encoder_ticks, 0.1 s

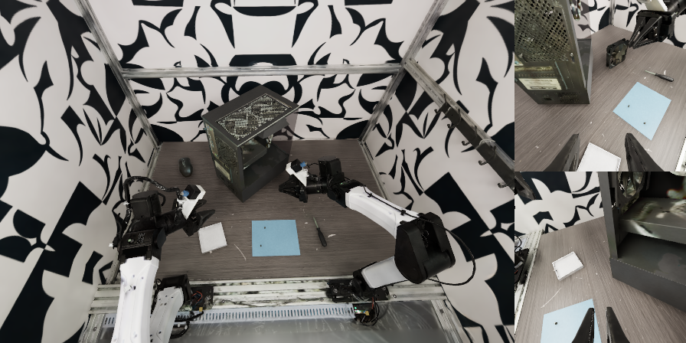R joints 19 86 55 -7 -53 -22, 317 -53 211, 19 91 -37, 95 -26 -17, 12. L joints 8 44 47 -44 47 35, 221 207 263, 57 -68 -45, -77 -64 -1, 44. Camera -105 68 887, 60 -4 -80, -5 -100 1
2265,3032,2672,1969,1446,1800,12,2142,2546,2582,1547,2585,2451,44

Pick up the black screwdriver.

2236,3000,2660,1806,1594,1826,16,2147,2539,2581,1513,2582,2467,45
